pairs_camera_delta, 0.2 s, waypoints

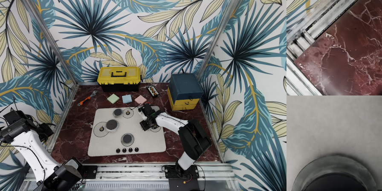R 24 207 907, -21 37 91, 80 -46 37, 63. L -520 215 665, -29 37 88, 68 -57 46, 52. Camera 888, 1 -62 -78

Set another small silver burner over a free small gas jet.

R: position x=+9 y=-16 z=-31 rotation rx=-1.6 ry=+0.8 rz=-0.6 grip=-6 | L: position x=+0 y=+0 z=+0 rotation rx=+0.0 ry=-0.1 rz=+0.0 grip=+1
